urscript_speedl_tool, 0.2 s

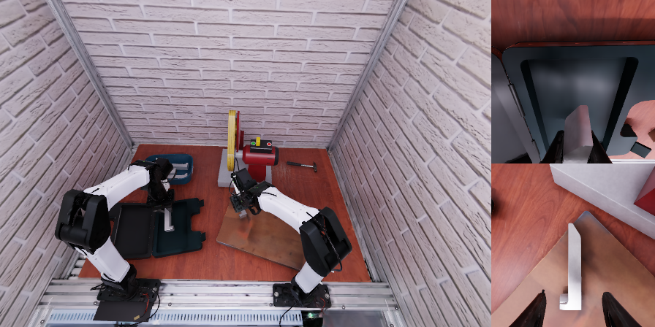R 8 780 451, -21 89 40, 89 0 46, 53. L -297 804 417, 9 99 -11, 98 -7 19, 19. Camera 887, 3 76 65, 100 -3 0

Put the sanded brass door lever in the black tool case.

speedl(in_tool([0.000, 0.000, 0.000, 0.00, 0.00, 0.00]), a=5) # right
rq_move(108) # right
speedl(in_tool([-0.001, -0.001, 0.003, 0.01, -0.01, -0.02]), a=5) # left
rq_move(255) # left
